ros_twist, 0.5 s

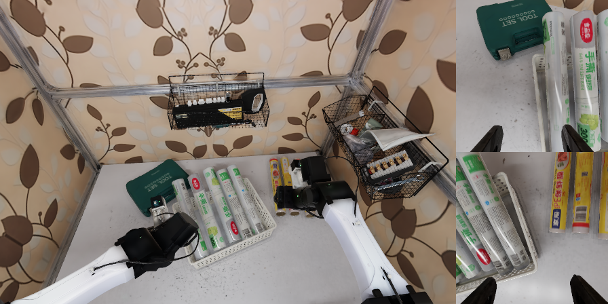R 348 -261 215, 49 21 -85, -1 -97 -25, 74. L 290 116 202, 71 12 -69, 23 -97 6, 58. Camera -55 -57 869, 70 -3 -72, -7 -100 -2

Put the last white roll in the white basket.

right_twist: {linear: {x: 0.000, y: 0.000, z: 0.000}, angular: {x: 0.00, y: 0.00, z: 0.00}}
right_gripper: {position: 0.075}
left_twist: {linear: {x: -0.030, y: 0.034, z: 0.028}, angular: {x: -0.01, y: 0.03, z: -0.07}}
left_gripper: {position: 0.057}
